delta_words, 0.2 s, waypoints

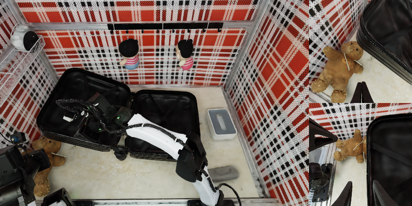R -300 602 349, -84 54 1, 5 6 100, 36. L -441 626 269, -33 62 71, 91 0 42, 0. Camera 885, 0 77 64, 100 1 0

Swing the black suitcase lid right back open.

R right 14 up 14 away 15 tipaway 5 cw 3 open 1 L right 0 tipaway 0
